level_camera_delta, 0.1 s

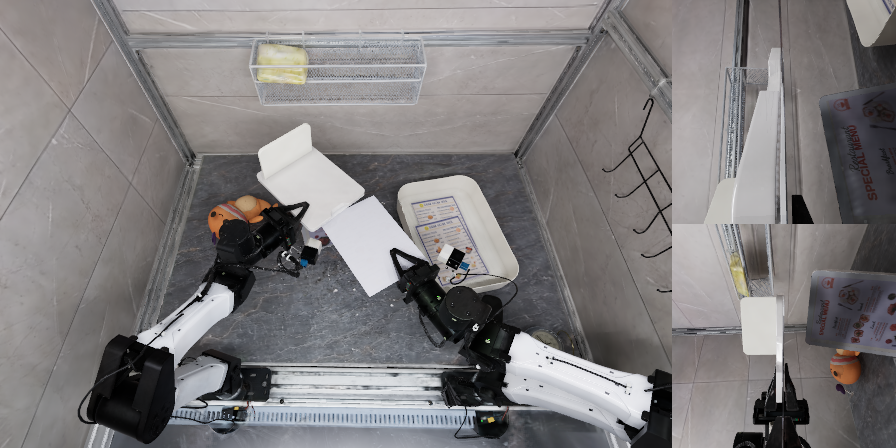R 113 658 327, -52 5 85, 1 100 -5, 0. L -87 661 447, 70 3 71, 0 100 -4, 14. Camera 932, -2 85 52, 100 2 0

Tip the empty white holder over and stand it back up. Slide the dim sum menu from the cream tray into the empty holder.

R479500489500499499499 L500500500500500500486
